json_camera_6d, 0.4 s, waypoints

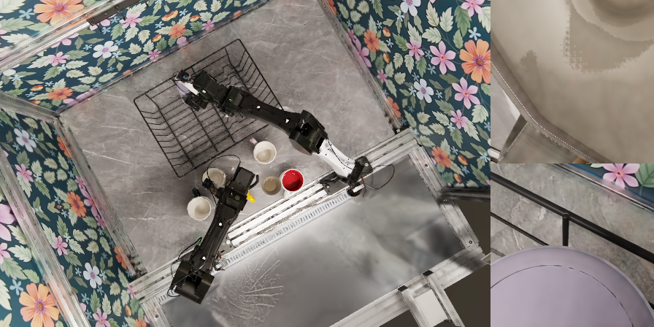R -197 -271 1124, -69 -32 65, 46 -89 5, 86. L -43 128 1128, -3 10 99, 51 -85 10, 33. Camera 1216, 0 -5 -100
{"right": {"position": [-0.197, -0.271, 1.124], "rotation": [-0.562, -0.338, -0.755, 0.462, -0.885, 0.053], "gripper": 0.086}, "left": {"position": [-0.043, 0.128, 1.128], "rotation": [-0.860, -0.509, 0.030, 0.509, -0.855, 0.103], "gripper": 0.033}}

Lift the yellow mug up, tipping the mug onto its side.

{"right": {"position": [-0.169, -0.262, 1.056], "rotation": [-0.517, -0.376, -0.769, 0.471, -0.875, 0.112], "gripper": 0.086}, "left": {"position": [-0.045, 0.126, 1.131], "rotation": [-0.856, -0.516, 0.035, 0.516, -0.850, 0.106], "gripper": 0.000}}
